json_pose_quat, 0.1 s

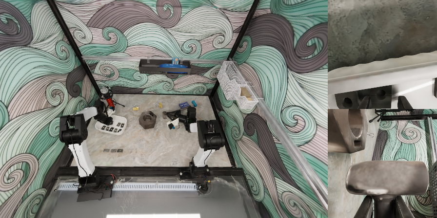R 384 -179 155, 55 82 -19, 15 12 98, 20. L 441 298 22, 20 -13 -97, -48 -88 2, 31. Camera -146 -61 882, 62 -10 -77, -12 -99 3
{"right": {"position": [0.384, -0.179, 0.155], "rotation": [0.168, 0.245, 0.730, 0.615], "gripper": 0.020}, "left": {"position": [0.441, 0.298, 0.022], "rotation": [0.038, 0.963, -0.243, 0.114], "gripper": 0.031}}

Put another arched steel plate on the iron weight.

{"right": {"gripper": 0.000}, "left": {"position": [0.448, 0.297, 0.020], "rotation": [0.035, 0.961, -0.244, 0.124], "gripper": 0.030}}
